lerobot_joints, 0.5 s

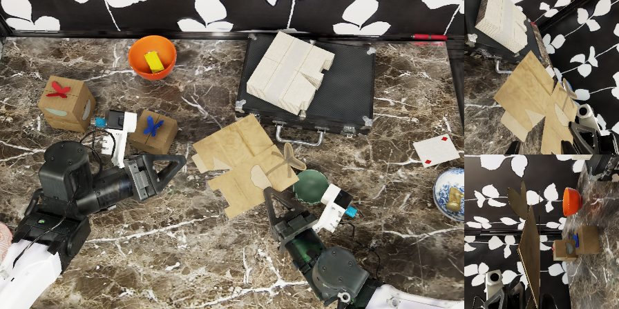R joints 55 78 14 62 24 90, 258 -54 175, 86 50 -3, -2 -2 -100, 2. L joints -14 66 38 6 43 -40, 301 110 222, 48 -83 -27, -36 -48 80, 30. Camera -1 -3 939, 40 2 -92, 1 -100 -2
{"right_j1.pos": 55.1, "right_j2.pos": 77.7, "right_j3.pos": 14.0, "right_j4.pos": 62.2, "right_j5.pos": 24.4, "right_j6.pos": 89.8, "right_grip.pos": 2, "left_j1.pos": -14.2, "left_j2.pos": 66.3, "left_j3.pos": 37.8, "left_j4.pos": 6.0, "left_j5.pos": 42.9, "left_j6.pos": -39.8, "left_grip.pos": 32}

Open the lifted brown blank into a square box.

{"right_j1.pos": 55.1, "right_j2.pos": 77.7, "right_j3.pos": 14.0, "right_j4.pos": 62.2, "right_j5.pos": 24.4, "right_j6.pos": 89.8, "right_grip.pos": 0, "left_j1.pos": -13.5, "left_j2.pos": 69.5, "left_j3.pos": 31.1, "left_j4.pos": 21.6, "left_j5.pos": 45.9, "left_j6.pos": -54.3, "left_grip.pos": 33}
